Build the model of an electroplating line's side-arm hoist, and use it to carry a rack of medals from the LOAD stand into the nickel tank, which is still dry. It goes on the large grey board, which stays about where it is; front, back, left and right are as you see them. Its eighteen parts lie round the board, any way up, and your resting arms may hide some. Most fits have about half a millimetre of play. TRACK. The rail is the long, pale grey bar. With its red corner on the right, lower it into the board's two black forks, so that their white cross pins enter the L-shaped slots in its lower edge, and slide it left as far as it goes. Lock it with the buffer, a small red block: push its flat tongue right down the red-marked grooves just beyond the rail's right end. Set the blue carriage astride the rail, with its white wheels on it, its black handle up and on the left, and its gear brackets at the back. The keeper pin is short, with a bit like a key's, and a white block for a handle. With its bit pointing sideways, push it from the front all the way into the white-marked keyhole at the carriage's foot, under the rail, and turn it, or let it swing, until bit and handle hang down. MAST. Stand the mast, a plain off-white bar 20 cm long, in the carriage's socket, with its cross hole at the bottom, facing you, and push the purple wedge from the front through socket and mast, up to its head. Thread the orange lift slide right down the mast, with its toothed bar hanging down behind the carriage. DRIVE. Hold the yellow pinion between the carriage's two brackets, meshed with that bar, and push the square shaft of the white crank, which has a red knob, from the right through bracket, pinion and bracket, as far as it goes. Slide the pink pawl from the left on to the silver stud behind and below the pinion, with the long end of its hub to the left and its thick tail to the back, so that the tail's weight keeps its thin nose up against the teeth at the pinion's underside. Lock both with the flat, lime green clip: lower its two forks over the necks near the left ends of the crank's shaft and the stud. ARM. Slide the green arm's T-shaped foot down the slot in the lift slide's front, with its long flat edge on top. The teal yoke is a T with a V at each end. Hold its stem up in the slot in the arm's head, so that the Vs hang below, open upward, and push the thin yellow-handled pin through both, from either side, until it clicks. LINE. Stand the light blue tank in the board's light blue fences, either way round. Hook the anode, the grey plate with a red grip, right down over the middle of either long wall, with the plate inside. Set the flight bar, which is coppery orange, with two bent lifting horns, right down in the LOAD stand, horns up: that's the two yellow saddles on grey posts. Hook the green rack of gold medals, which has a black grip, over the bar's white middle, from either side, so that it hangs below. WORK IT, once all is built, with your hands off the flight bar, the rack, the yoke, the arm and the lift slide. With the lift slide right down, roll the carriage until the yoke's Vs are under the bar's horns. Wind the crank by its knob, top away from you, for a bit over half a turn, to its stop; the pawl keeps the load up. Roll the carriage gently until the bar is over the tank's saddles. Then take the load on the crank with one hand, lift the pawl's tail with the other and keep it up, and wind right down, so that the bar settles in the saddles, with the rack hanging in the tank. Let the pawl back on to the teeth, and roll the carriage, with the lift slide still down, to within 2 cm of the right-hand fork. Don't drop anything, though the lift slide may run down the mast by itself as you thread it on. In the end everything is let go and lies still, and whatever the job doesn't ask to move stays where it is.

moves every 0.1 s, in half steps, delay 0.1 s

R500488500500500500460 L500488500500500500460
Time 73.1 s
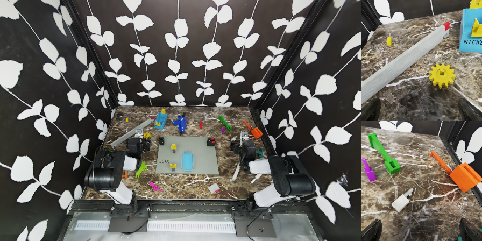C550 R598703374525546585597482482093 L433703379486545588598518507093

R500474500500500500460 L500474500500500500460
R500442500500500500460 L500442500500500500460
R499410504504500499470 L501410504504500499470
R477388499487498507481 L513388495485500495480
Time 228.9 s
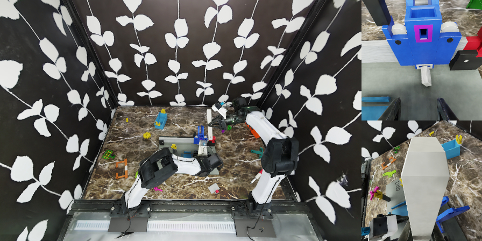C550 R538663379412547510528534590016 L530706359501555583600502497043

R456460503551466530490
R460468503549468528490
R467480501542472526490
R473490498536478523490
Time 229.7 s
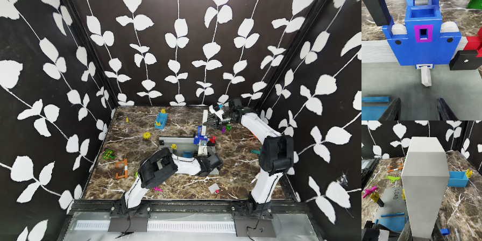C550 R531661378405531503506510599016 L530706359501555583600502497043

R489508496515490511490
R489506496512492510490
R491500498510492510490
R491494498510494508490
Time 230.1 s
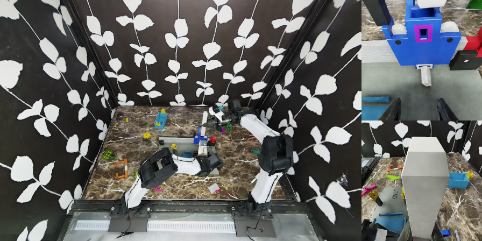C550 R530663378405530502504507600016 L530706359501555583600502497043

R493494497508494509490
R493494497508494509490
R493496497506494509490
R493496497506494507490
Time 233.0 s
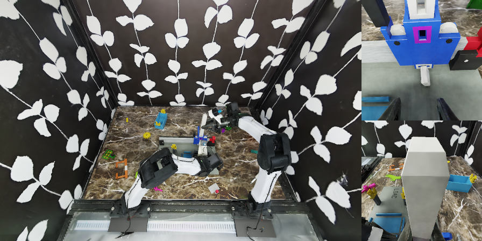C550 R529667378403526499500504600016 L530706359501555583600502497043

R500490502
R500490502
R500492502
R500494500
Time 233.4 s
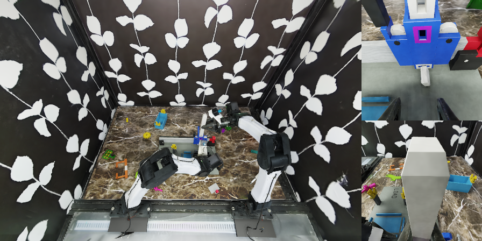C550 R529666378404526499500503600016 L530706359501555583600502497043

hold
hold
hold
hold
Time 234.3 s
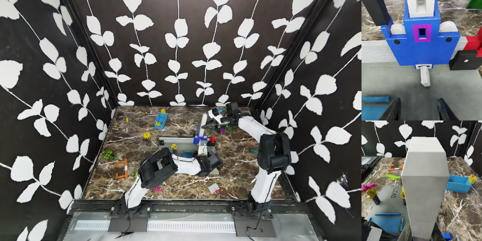C550 R529667378403526499500502600016 L530706359501555583600502497043

R500526500
R500528500
R500534500
R500538500495502497500
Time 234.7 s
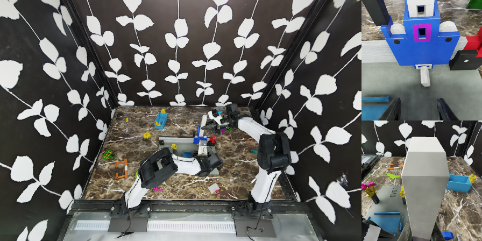C550 R529668378403526499500501600016 L530706359501555583600502497043

R502544500493502495500
R502546502492504493500
R502546502492504493500
R502546502492504493500
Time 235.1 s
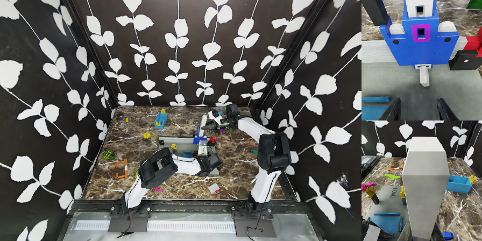C550 R529668378403525499500501600016 L530706359501555583600502497043

R502546500492504493500
R502544502492504493500
R502544502492504493500
R502544502492504493500
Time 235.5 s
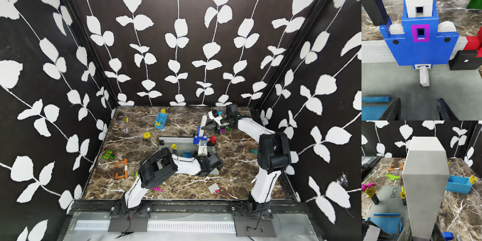C550 R529669378403524499499501600016 L530706359501555583600502497043

R502544502492504491500
R502542502492504491500
R502540502492504490500
R504540501492504490500
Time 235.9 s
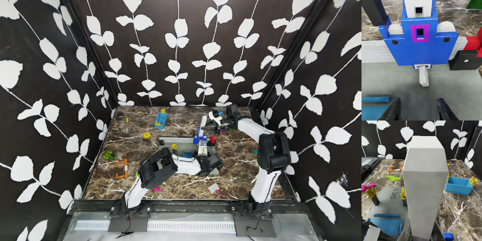C550 R529669377403522499499501600016 L530706359501555583600502497043

R504540501492504490500
R504540501492504490500
R504538501492504490500
R504536501494504489500
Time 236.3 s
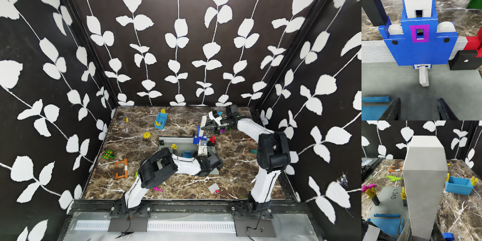C550 R529670378403523498499502600016 L530706359501555583600502497043

R504518499496504493500
hold
hold
hold
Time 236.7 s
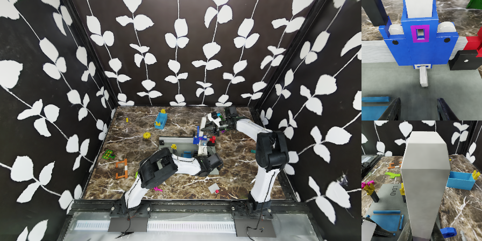C550 R529673378403525498499504600016 L530706359501555583600502497043

R502502498
R502502498
hold
hold
hold
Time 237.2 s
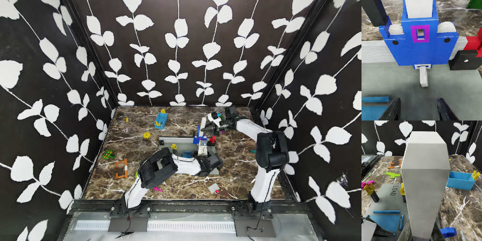C550 R529673378403525498499504600016 L530706359501555583600502497043

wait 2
R502502500499502496490
R502500500500502498490
R500498500500500500490
R498496498500500502490
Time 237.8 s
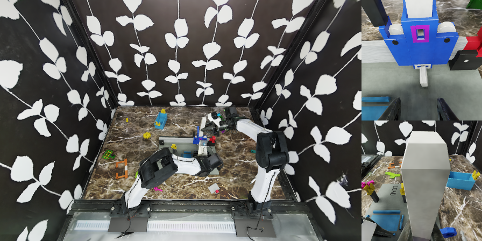C550 R529673378403525498499504600016 L530706359501555583600502497043

R498496498500500502525
R500496498500500502525
R498492498501498504518
R496468501506496509500
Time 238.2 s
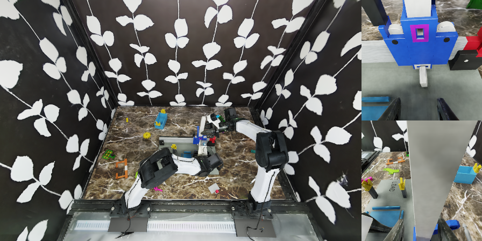C550 R529678378404529500502506600039 L530706359501555583600502497043

R494456499507494513500
R494454499507494513500
R502454500506494511500
R510456500506496511500
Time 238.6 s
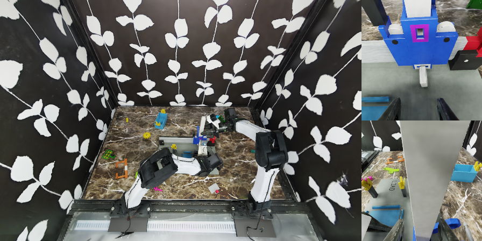C550 R529678378404528499501506600039 L530706359501555583600502497043

R520466498506498507500
R525476495503498505500
R532476497
R533474499505498503500
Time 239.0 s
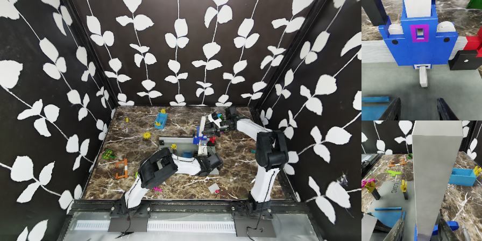C550 R531675378403526498500506600039 L530706359501555583600502497043

R526480496
R522488495
R519498494
R522500495
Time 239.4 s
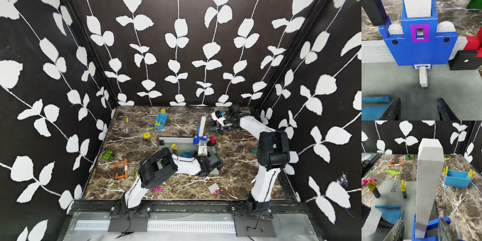C550 R534671378403526499499502600039 L530706359501555583600502497043

R524500497
R524498499
R516498499
R510498498
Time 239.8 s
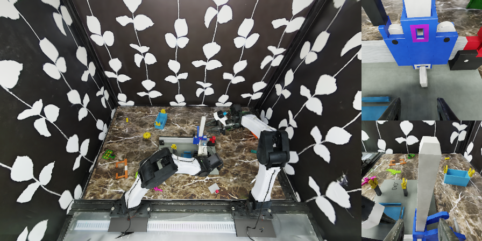C550 R537671378404526499499502600039 L530706359501555583600502497043

R505500497
R504500499
R504500501
R504498501
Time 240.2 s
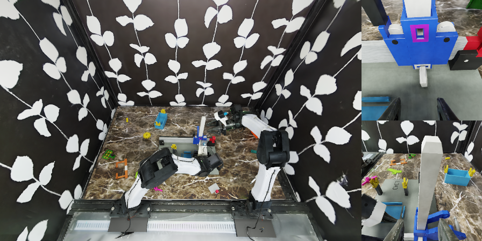C550 R538671377404526498499502600039 L530706359501555583600502497043

R504500501
R504498501
hold
hold
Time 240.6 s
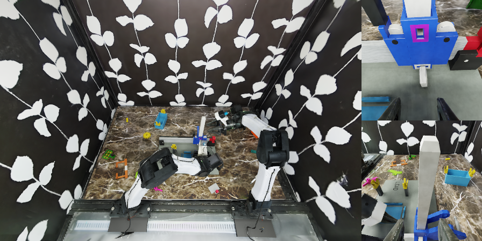C550 R538671378403525498499503600039 L530706359501555583600502497043

hold
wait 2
R513504501499504496492
R523506501497504495492
R539516502495510485500
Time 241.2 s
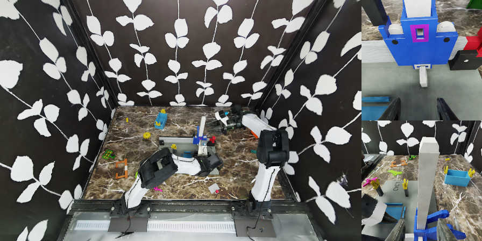C550 R539671378403525498499503600034 L530706359501555583600502497043

R549526502491514475500
R555544500486522462500
R559554499482528455500
R563556499481538451500
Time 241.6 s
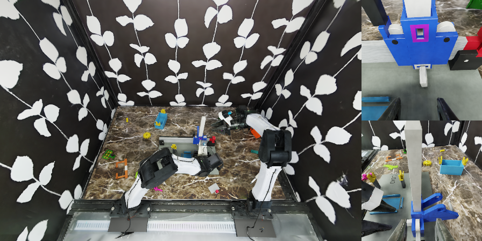C550 R546675379406533504507509599032 L530706359501555583600502497043

R567548506485544448500
R571540517489550451500
R574536529492556453500
R577536535493562459500
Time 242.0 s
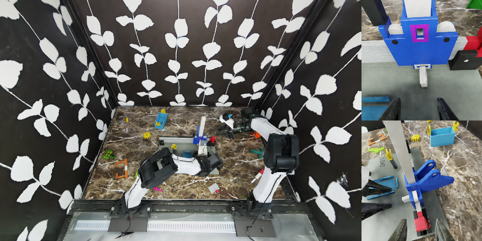C550 R555683378417553515528516595032 L530706359501555583600502497043

R580532538496566462500
R583524541501568465500
R584516547503570469500
R583512552509572474500
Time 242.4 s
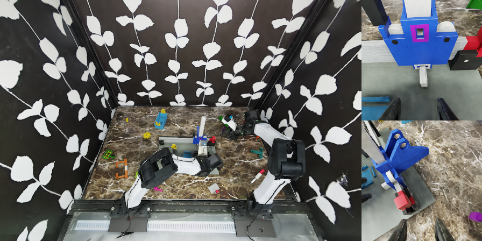C550 R565690381433567532555515582032 L530706359501555583600502497043

R584508556511574477500
R576506557514570481500
R571502562517566484500
R557502565520556488500
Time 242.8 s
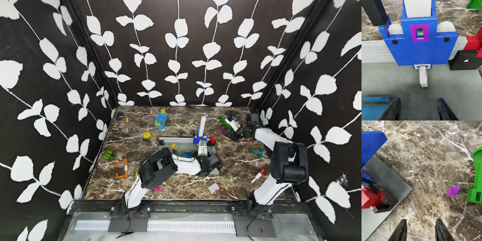C550 R574695385452574547577510562032 L530706359501555583600502497043

R543506566520546489500
R529508559519534492500
R519518549515526493500
R509512533511518496500
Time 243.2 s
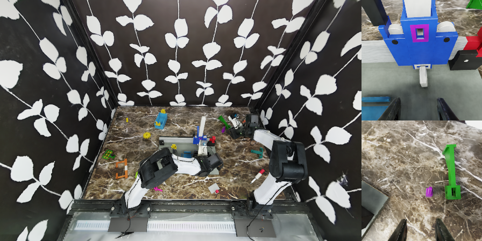C550 R580698392465573558588505547032 L530706359501555583600502497043

R507502523511514496500
R508494519511512496500
R509494514509510494500
R506496511509508494500
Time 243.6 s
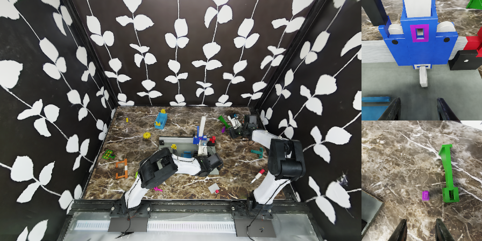C550 R580699395467572561590504544032 L530706359501555583600502497043

R506496511507508494500
R506496509507506496500
R506492509507504496500
R503492505506502499500
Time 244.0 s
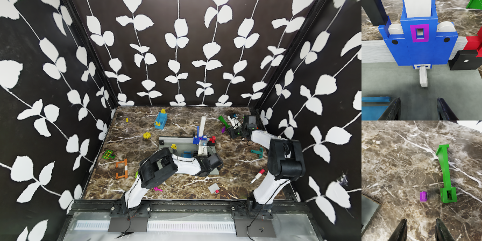C550 R581700395470572562591502542032 L530706359501555583600502497043

R501492504
R500492502
R498494500
R498494498
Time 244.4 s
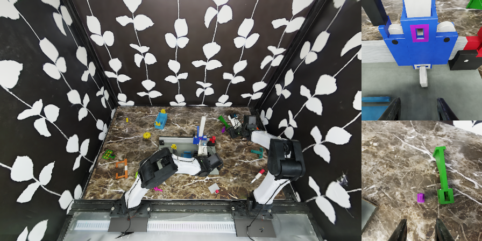C550 R581699396471571564591501541032 L530706359501555583600502497043

R500496498
R500496498
R498496498
R498496498
R500496498
R500496498
R498496500
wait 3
R495506507
R493512514
R489522525
R485534534
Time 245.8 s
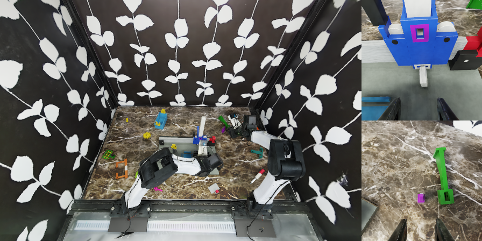C550 R581699396470571564591500542032 L530706359501555583600502497043

R490534531
R493534532
R495528534
R497520533
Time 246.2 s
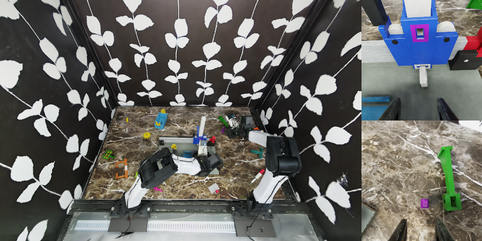C550 R578703398469571563590501543032 L530706359501555583600502497043

R496524529
R498524527
R498526529
R501524524
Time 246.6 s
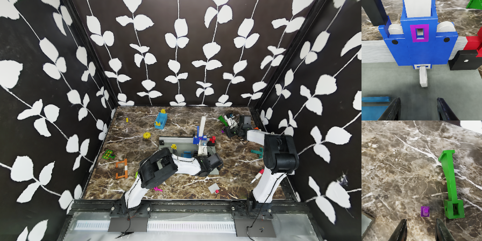C550 R577705401468570564590501543032 L530706359501555583600502497043

R503524524
R501524524500506498500
R500526529500506498500
R499526525
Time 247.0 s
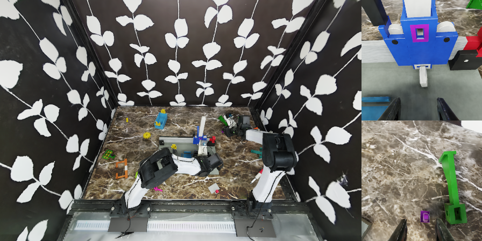C550 R576706403468570564590501543032 L530706359501555583600502497043

R503522522
R506518517
R506516517
R505516515
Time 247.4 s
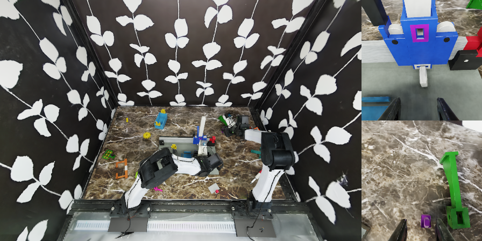C550 R576707404469570564590501543032 L530706359501555583600502497043

R505516515
R504516511
R503510505
R502504502
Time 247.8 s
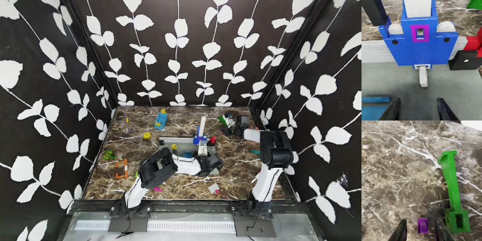C550 R577709405470571564591501541032 L530706359501555583600502497043

hold
hold
hold
hold
R500500500500498500468
